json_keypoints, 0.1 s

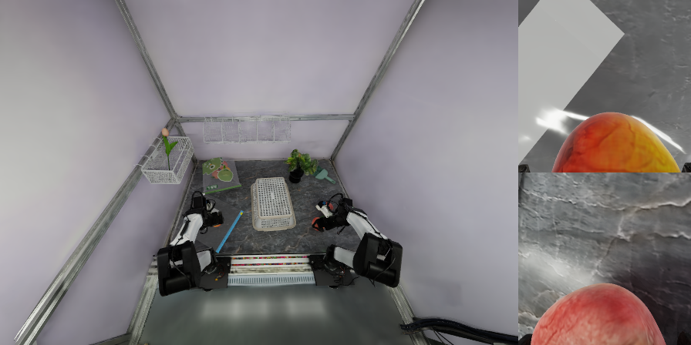R 187 -297 44, 19 39 -90, 36 -88 -30, 90. L 212 315 41, 26 -14 -96, 21 -96 20, 90. Camera -115 66 884, 64 -2 -77, -2 -100 0
{"right": {"points": [163.5, -343.1, 151.8, 167.0, -248.1, 60.1, 206.5, -345.3, 26.9]}, "left": {"points": [181.8, 331.6, 155.4, 223.9, 262.1, 51.4, 201.0, 367.1, 29.7]}}

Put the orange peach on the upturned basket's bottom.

{"right": {"points": [161.9, -341.6, 148.5, 165.3, -246.3, 57.1, 205.1, -343.5, 23.7]}, "left": {"points": [183.6, 330.0, 154.3, 225.5, 260.0, 50.4, 203.2, 365.8, 28.6]}}
